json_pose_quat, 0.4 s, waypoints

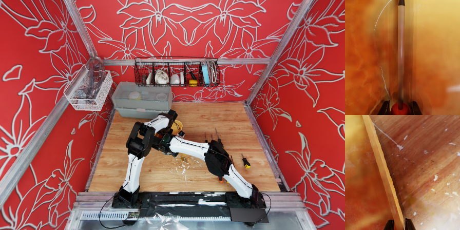R 297 70 60, 51 -23 -83, -62 -77 -16, 10. L 413 158 20, 21 23 -95, -39 -88 -29, 21. Camera -124 78 890, 64 1 -77, 0 -100 -1
{"right": {"position": [0.297, 0.070, 0.060], "rotation": [0.019, 0.894, -0.339, 0.293], "gripper": 0.010}, "left": {"position": [0.413, 0.158, 0.020], "rotation": [0.135, -0.965, 0.210, -0.077], "gripper": 0.021}}

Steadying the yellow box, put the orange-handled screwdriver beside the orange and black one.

{"right": {"position": [0.295, 0.068, 0.058], "rotation": [0.027, 0.899, -0.333, 0.283], "gripper": 0.000}, "left": {"position": [0.412, 0.152, 0.088], "rotation": [0.131, -0.965, 0.215, -0.076], "gripper": 0.000}}
